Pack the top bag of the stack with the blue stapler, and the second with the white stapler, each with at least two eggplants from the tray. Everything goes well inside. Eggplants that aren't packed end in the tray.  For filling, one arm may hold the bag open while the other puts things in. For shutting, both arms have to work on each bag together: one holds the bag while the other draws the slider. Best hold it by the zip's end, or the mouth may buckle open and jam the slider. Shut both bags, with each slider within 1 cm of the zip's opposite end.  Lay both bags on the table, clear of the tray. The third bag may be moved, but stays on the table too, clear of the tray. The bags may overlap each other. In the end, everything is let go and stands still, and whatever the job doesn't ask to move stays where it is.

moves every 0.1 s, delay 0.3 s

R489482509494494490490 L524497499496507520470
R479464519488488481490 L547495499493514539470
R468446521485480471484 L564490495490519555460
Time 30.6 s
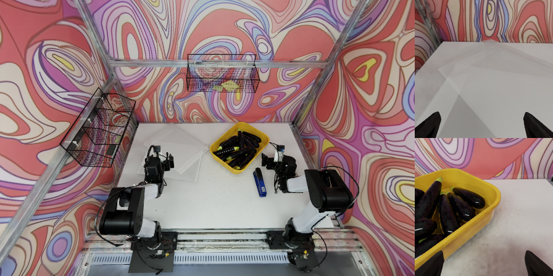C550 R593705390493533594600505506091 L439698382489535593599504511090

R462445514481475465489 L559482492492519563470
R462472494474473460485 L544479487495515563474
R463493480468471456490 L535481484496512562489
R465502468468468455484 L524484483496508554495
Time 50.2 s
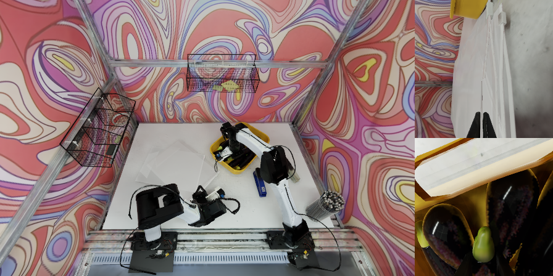C550 R541716391510599508456497590027 L493716344487534593530591471001

R498499501
R498499501
R498500501
R498500501
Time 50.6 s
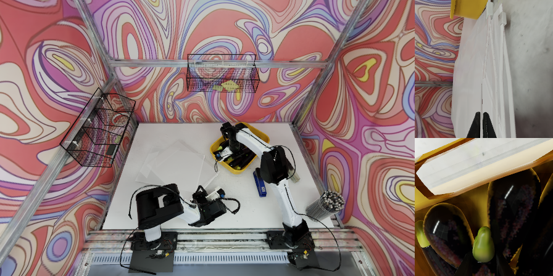C550 R542716391510599507456498590027 L493716344487534593530591471001

R498498501 L488489508499501497499
R498497501 L477479515498501495499
R498487501 L468472521497502493499
R498477501 L469471524497505493499
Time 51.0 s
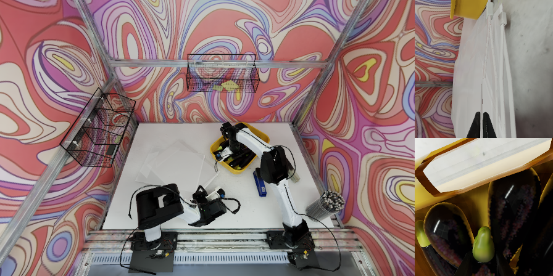C550 R542716391510599507456498590027 L493716344487534593530591471001

R494463497501499504500 L473477526495509496499
R492457490499498507500 L475482527494512498499
R485453477498495514500 L477485528493515499499
R477445468498492522500 L479488528493517500499
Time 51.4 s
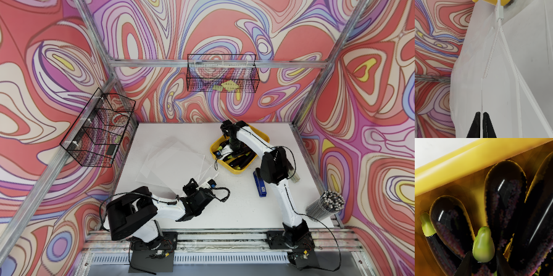C550 R541710392509599509456496590027 L481707352486537592540587471001

R467438460500489530500 L480489526493519499499
R459435456502487535500 L482489524493521499499
R451440458503484538500 L488479522494523496499
R444446463503482540500 L495469522495524493499
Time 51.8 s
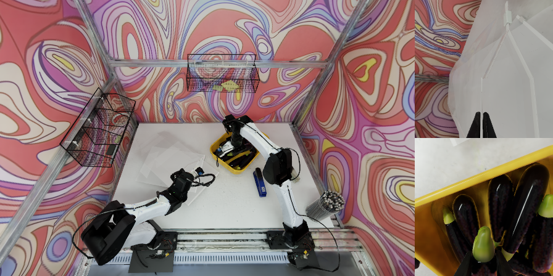C550 R539698386498600507455493589027 L467700362491543590544583465001

R436452468503480542500 L505460518494524490499
R432454471503479542500 L512457513493523489499
R430451474503477543500 L517456506491520489499
R430445476504476544500 L517457501489517490499
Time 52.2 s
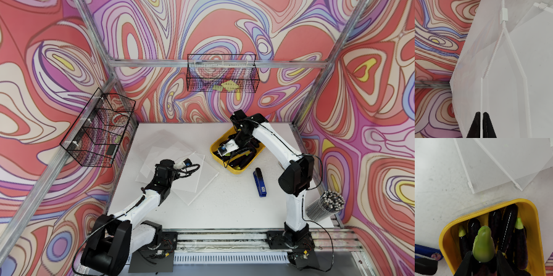C550 R530680373466594505450478584027 L456694371501549587544578455001

R433439473504474544500 L515460496487513491499
R436435470505472544500 L511463494485510491499
R441429467506471543500 L509467489483506491499
R444424466507470544500 L507468486481503490499
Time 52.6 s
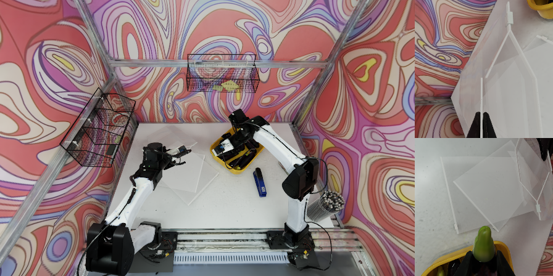C550 R513670366436576496448460575027 L458675376518552584546570446001

R450425466507469542500 L507472482481501490499
R456433466506469539500 L505476481481500490499
R464446470505471533500 L504487481483499491499
R472454471504473529500 L504493483485499493499
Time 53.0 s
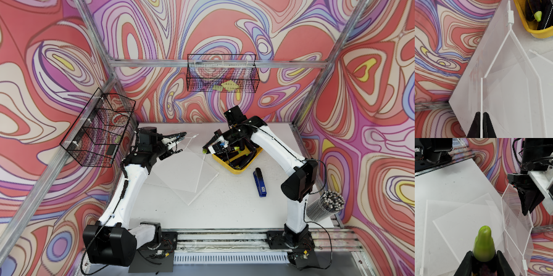C550 R497652358415549481450438561027 L459659376525559577549560437001

R480462476504478524500 L504501487488500495499
R485469478504481520500 L505503492492501496499
R489477483504486515500 L505504496496502497499
R491483487503489512500 L505502499498502497499
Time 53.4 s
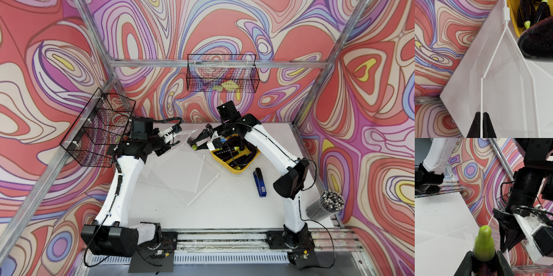C550 R487637352411525462458423548027 L459651372526567569555549432001

R494491491503492509500 L505500501500503497499
R494494493502493507500 L505499502501503497499
R494496494502494506500 L504498502501502498499
R494497494502495505500 L502499502
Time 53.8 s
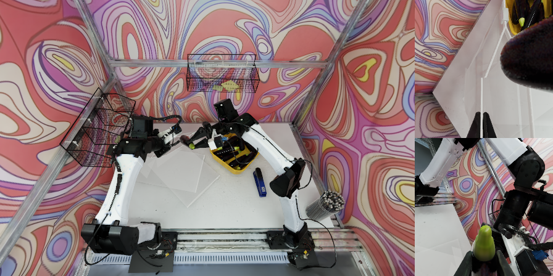C550 R485631348413517454462418542027 L459653370527571565556544430001

R495497494502495505500 L501499503
R495498495502496504500 L500499503
R497499498501497503500 L500498503
L500498502
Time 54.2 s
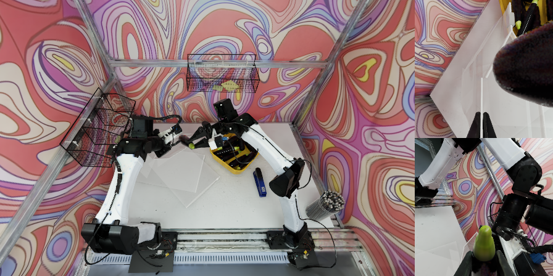C550 R484630348414515452463417541027 L460653370529571565556542429001

hold
R501497500
R501498500
hold
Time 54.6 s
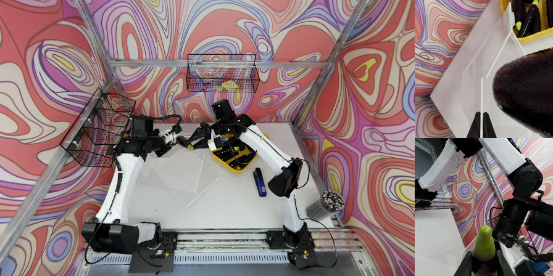C550 R483631347415513449464415539027 L460653370530570565556543429001

hold
hold
R501505497
R501511494
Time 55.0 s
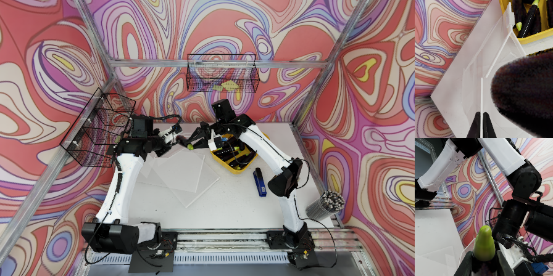C550 R483630347415512449464415538027 L460652370530570565556543429001

R500516494
R500509493
R498504496503501503500
R497504500503501502500
R496507504503501502500 L499500500499500499499
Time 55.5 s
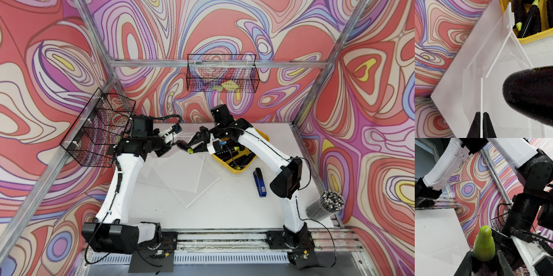C550 R482638347415513448462417541027 L460652370530570565556543429001

R495511506 L499500500498500499499
R493519509501503501500 L499500500496500498499
R491528511499504500500 L499502498495500496499
R487528516498508500500 L500504497493500495499
